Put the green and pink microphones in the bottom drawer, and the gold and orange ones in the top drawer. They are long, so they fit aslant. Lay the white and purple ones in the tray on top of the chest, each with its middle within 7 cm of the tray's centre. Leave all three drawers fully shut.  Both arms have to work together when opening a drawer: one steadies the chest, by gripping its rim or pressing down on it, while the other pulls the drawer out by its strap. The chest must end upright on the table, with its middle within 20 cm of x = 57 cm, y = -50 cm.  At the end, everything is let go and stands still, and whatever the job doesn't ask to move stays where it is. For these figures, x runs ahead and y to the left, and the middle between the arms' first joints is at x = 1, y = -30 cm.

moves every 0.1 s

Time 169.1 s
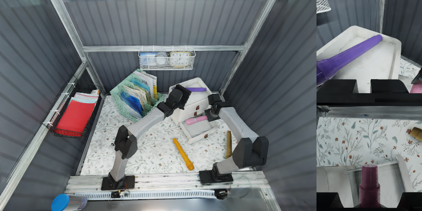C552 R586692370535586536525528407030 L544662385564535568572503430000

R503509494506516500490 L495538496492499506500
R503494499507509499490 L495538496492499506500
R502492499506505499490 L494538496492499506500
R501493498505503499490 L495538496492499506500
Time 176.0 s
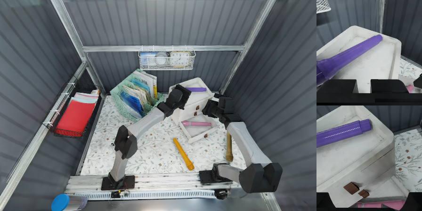C552 R575673373489556582598520499042 L544662385564535568572503430000

R489488488516457477500 L495538496492499506500
R483495499514461480500 L494538496492499506500
R479503510513467483500 L495538496492499506500
R483508508508478489500 L495538496492499506500
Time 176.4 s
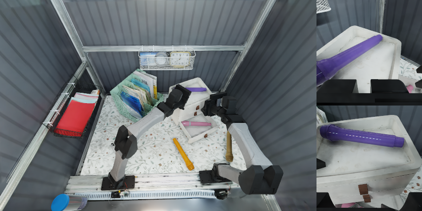C552 R572669374469547583594500535042 L544662385564535568572503430000

R490512502502487494500 L494538496492499506500
R493509496500492497500 L494538496492499506500
R494507496500495498500 L495538496492499506500
R496507496500497499500 L495538496492499506500
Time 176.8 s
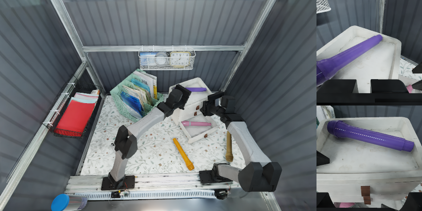C552 R570670375465547581591496542042 L544662385564535568572503430000

R496507497 L495538496492499506500
R496507497 L495538496492499506500
R497505497 L495538496492499506500
R498502498 L495538496492499506500
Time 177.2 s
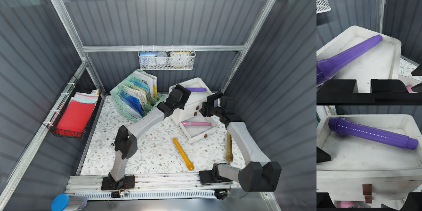C552 R570672374464548580590496543042 L544662385564535568572503430000

L495538496492499506500
L495538496492499506500
L495538496492499506500
L494538496492499506500
L495538496492499506500
L495538496492499506500
L495538496492499506500
L495538496492499506500
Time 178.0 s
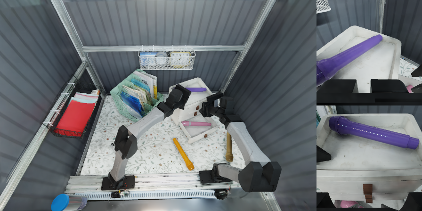C552 R570672374464548580590496543042 L544662385564535568572503430000

L495538496492499506500
L495538496492499506500
L495538496492499506500
L495538496492499506500
R496504507 L495538496492499506500
R491507514 L495538496492499506500
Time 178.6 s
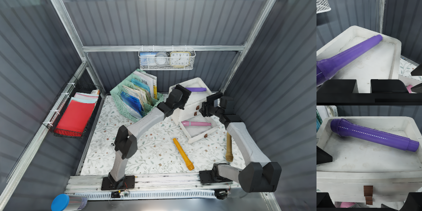C552 R568671375463545581589494544042 L544662385564535568572503430000

R489513519 L495538496492499506500
R491521521495502500500 L495538496492499506500
R494520520495503500500 L495538496492499506500
R496515519497503500500 L495538496492499506500
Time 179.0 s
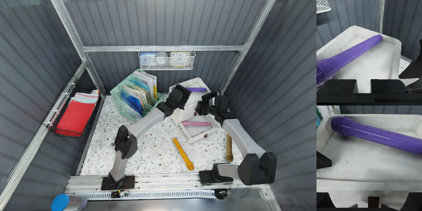C552 R564676380461547579588495547042 L544662385564535568572503430000

R499507515499503500500 L495538496492499506500
R502504510499503500500 L495538496492499506500
R502503508498503500500 L495538496492500506500
R502503508498503499500 L495538496492499506500
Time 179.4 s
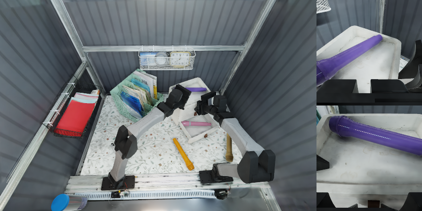C552 R563676381461546579589496546042 L544662386564535568572503430000

R502503508499502499460 L495538496492499506500
R502503508499502499460 L495538496492499506500
R500501507499501500472 L495538496492500506500
R499500504499500501483 L495538496492500506500
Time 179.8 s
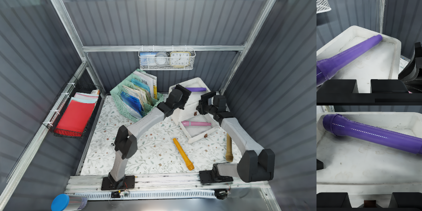C552 R565677382464547580590495543017 L544662386564535568572503431000

R499500504499500501483 L495538496492500506500
R499500504499500501483 L495538496492500506500
R499500504 L495538496492500506500
R499500504 L495538496492500506500
R499500504 L495538496492500506500
R499500504 L495538496492500506500
R499500504 L495538496492500506500
R499500504 L495538496492500506500
R499500504 L495538496492500506500
R499500504 L495538496492500506500
R503498494 L495538496492499506500
R508496484498499500490 L495538496492500506500
R514495471496499499490 L495538496492500506500
R517493459494499497490 L495538496492500506500
R520493453490498495490 L495538496492500506500
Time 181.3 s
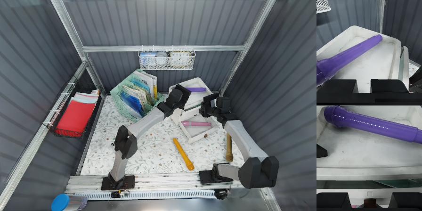C552 R569677373466555577590496543017 L544662386564535568572503431000

R522493450486498493490 L495538496492499506500
R523492450484498492490 L495538496492500506500
R523491453484498492490 L495538496492500506500
R521490455486498493490 L495538496492500506500
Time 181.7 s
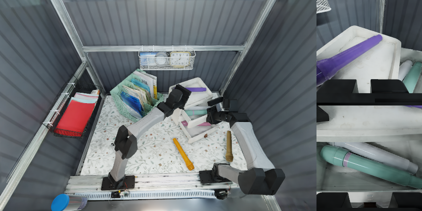C552 R578677355473574561590496544017 L544662386564535568572503431000

R520489457489498494490 L495538496492500506500
R516489465494498496490 L495538496492500506500
R513490471497498498490 L495538496492500506500
R507490484 L495538496492499506500
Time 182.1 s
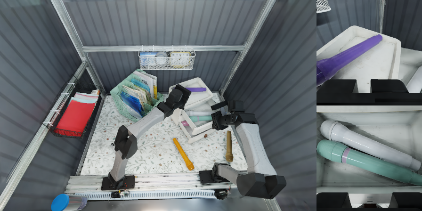C552 R583677343476582552589497545017 L544662385564535568572503430000

R502490492502498500490 L495538496492500506500
R501491495 L495538496492499506500
R501492495 L495538496492499506500
R501492495 L495538496492499506500
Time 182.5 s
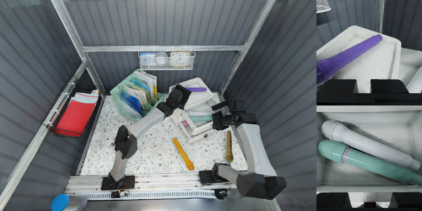C552 R583676343476582552589497546017 L544662385564535568572503430000

R501492495 L494538496492499506500
R501493496 L494538496492499506500
R501494497 L494538497492499506500
R501496498 L494538497492499506500
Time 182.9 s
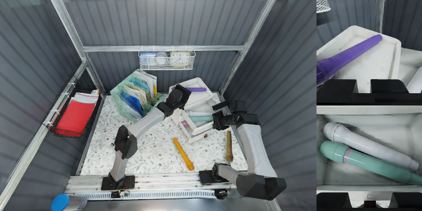C552 R583675343475581552589497546017 L544662385564535568572503430000

R501496498 L494538497492499506500
R501496498 L494538497492499506500
R501497498 L495538497492499506500
R501497498 L494538497492499506500
R501497498 L495538496492499506500
R501497498 L494538497492499506500
R500490500502500499527 L494538497492499506500
R499484502502500499527 L494538497492499506500
R498469504502504501524 L494538497492499506500
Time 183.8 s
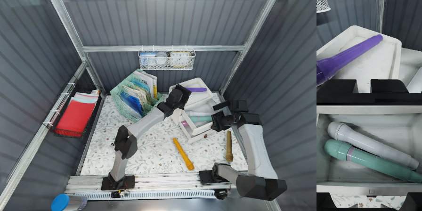C552 R583672341475582552589498546042 L544662385565536568572503430000

R498458511502509503500 L494538497492499506500
R494468516500522508500 L494538497492499506500
R491482520499533512500 L494538497492499506500
R489496519496542516500 L494538497492499506500
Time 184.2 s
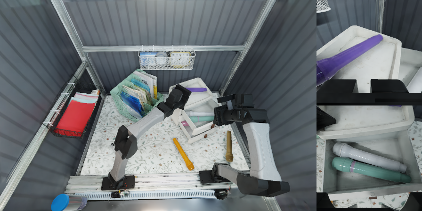C552 R581660344479578559595502531043 L544662385565536568572503430000

R490499520495547518500 L494538497492499506500
R491500520496550518500 L494538497492499506500
R492500521497551518500 L494538497492499506500
R492499522498552518500 L494538497492499506500
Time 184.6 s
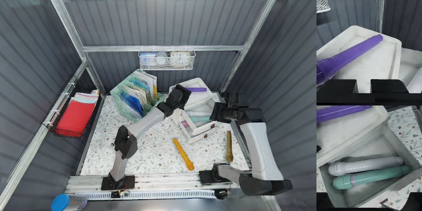C552 R577659347492578562598518489043 L544662385565536568572503430000

R493499523498552519500 L494538497492499506500
R493498524499553519500 L494538497492499506500
R493498524499553518500 L494538497492499506500
R492498523500553518500 L494538497492499506500
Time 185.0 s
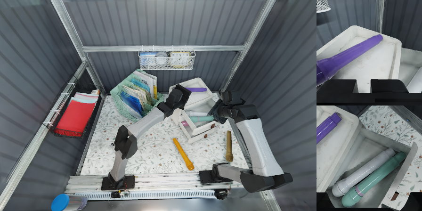C552 R575657351508580559578531446043 L544662385565536568572503430000

R492497525501553518500 L494538497492499506500
R492499526501553517500 L494538497492499506500
R491501528501553516500 L494538497492499506500
R492515526497547512500 L494538497492499506500
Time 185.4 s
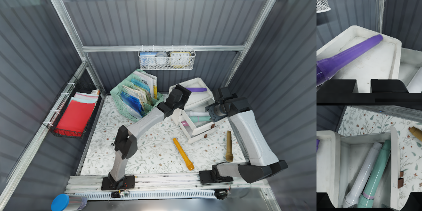C552 R572658354522585547541536416043 L544662385565536568572503430000

R493528525493540508500 L494538497492499506500
R496541520488527504500 L494538497492499506500
R497547516485517500500 L494538497492499506500
R498534510490510500500 L494538497492499506500
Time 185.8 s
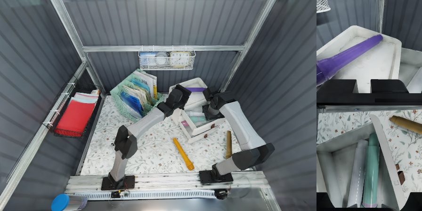C552 R571668358529591529518524405043 L544662385565536568572503430000

R499523506494506500500 L495538497492499506500
R498515504497504500500 L494538497492499506500
R498514503497503500500 L494538497492499506500
R498514503497503500500 L494538497492499506500
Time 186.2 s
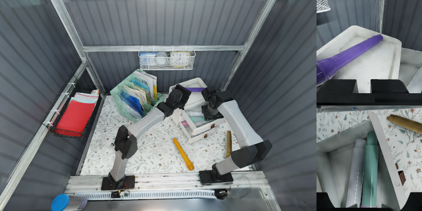C552 R571669358530592527517522404043 L544662385565536568572503430000

R498514504497503500500 L494538497492499506500
R499513504498503500500 L494538497492499506500
R499509503 L494538497492499506500
R499504502 L494538497492499506500
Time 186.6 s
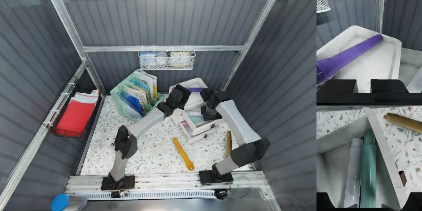C552 R571672358531592524514520403043 L544662385565536568572503430000

L494538497492499506500
L494538497492499506500
L494538497492499506500
L494538497492499506500
L494538497492499506500
R499508501496500499500 L494538497492499506500
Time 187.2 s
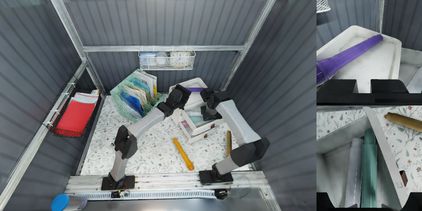C552 R571673359531592524513520403043 L544662385565536568572503430000

R498516503492501499500 L495538497492499506500
R498521504488501499500 L494538497492499506500
R498520502487500499500 L494538497492499506500
R498513504493500500500 L494538497492499506500
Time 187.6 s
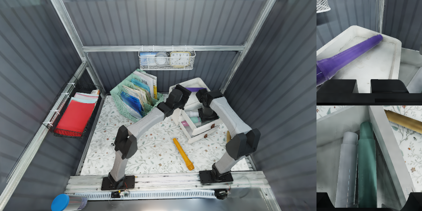C552 R570682359533594510514506401043 L544662385565536568572503430000

R498507507 L494538497492499506500
R499500505 L494538497492499506500
R500498503 L494538497492499506500
L494538497492499506500
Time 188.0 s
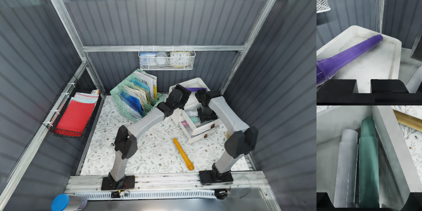C552 R570683360533594510513505401043 L544662385565536568572503430000

L495538497492499506500
L494538497492499506500
L494538497492499506500
L494538497492499506500
L494538497492499506500
L494538497492499506500
L494538497492499506500
L494538497492499506500
L494538497492499506500
L494538497492499506500
L494538497492499506500
L494538497492499506500
L494538497492499506500
L494538497492499506500
L494538497492499506500
L494538497492499506500
L494538497492499506500
L494538497492499506500
L494538497492499506500
L494538497492499506500
R500499501500499500460 L494538497492499506500
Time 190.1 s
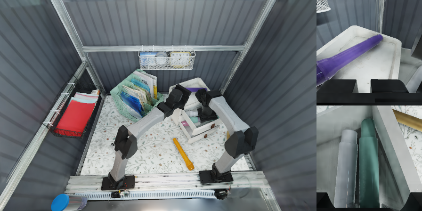C552 R570683360532594510513506401037 L544662385565536568572503430000

R500499501500500500460 L494538497492499506500
R500500500499500500470 L494538497492499506500
R500501499499500500471 L494538497492499506500
R500501499499500500471 L494538497492499506500
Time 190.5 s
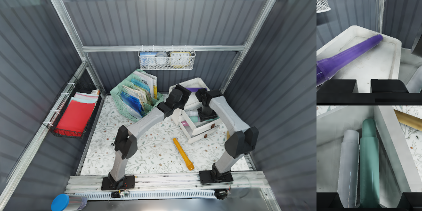C552 R570682361532594510514506401030 L544662385565536568572503430000

R500502499499500500471 L494538497492499506500
R498491503504500500490 L494538497492499506500
R497480508509501501490 L494538497492499506500
R496468511514501501490 L494538497492499506500
R497459511518502501490 L494538497492499506500
R499447507524502501490 L494538497492499506500
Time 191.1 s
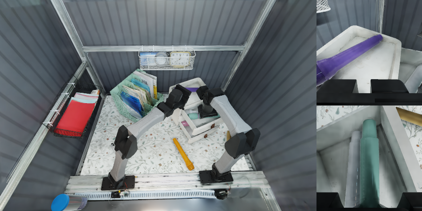C552 R569676364530594519512516402029 L544662385565536568572503430000

R501436504528502501490 L495538497492499506500
R510428507528498497490 L495538497492499506500
R519427511525494494490 L494538497492499506500
R539447520513484484490 L494538497492499506500
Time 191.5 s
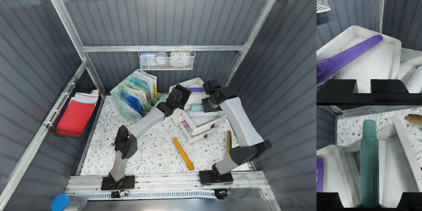C552 R571655368528585544516541410029 L544662385565536568572503430000

R555467526501476476490 L494538497492499506500
R565485531494469470490 L494538497492499506500
R564499533489462468490 L494538497492499506500
R561507530489457472490 L494538497492499506500
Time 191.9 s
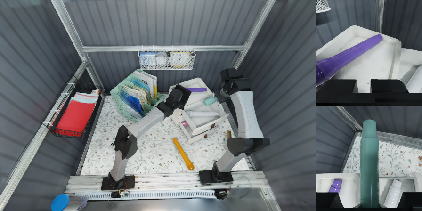C552 R592648380537577552546533418029 L544662385565536568572503430000

R559507528491452476490 L494538497492499506500
R556511525493449481490 L494538497492499506500
R552516525494446485490 L494538497492499506500
R543531523493444489490 L494538497492499506500
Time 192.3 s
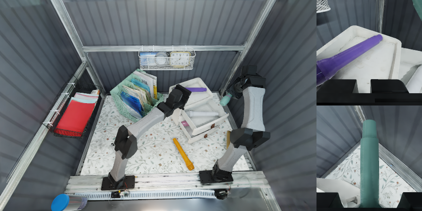C552 R615652389526576559580517443029 L544662385565536568572503430000

R536542522492444491490 L494538497492499506500
R518556514489450493490 L494538497492499506500
R506564507488456494490 L494538497492499506500
R496569498487465495490 L494538497492499506500
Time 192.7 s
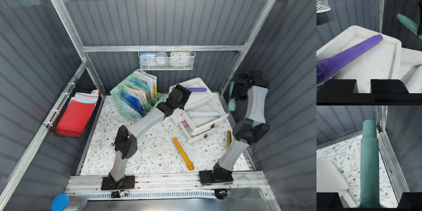C552 R624669392504583556598508481029 L544662385565536568572503430000

R491575494485470495490 L494538497492499506500
R491580489483475496490 L495538497492499506500
R490581488482477496490 L494538497492499506500
R489580489483479496490 L494538497492499506500
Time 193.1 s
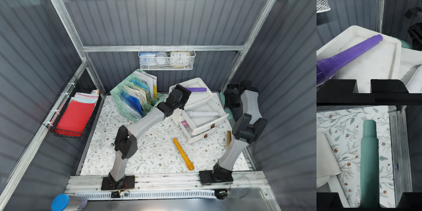C552 R623693389495590542600504505029 L544662385565536568572503430000

R490580489484481495490 L494538497492499506500
R493575490488487496490 L494538497492499506500
R495570491491491496490 L494538497492499506500
R496556491494495498490 L494538497492499506500
